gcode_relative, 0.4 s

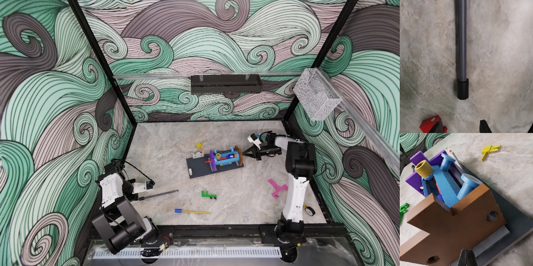R 408 -191 71, 4 94 -35, 86 -22 -47, 0. L 169 402 72, 6 -11 -99, -97 -23 -3, 36. Camera -114 61 905, 64 1 -77, -1 -100 -2

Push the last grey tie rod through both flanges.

T2 G91 G1 X0.0 Y0.0 Z0.0 A-0.1 B0.2 C-0.3 S36.1
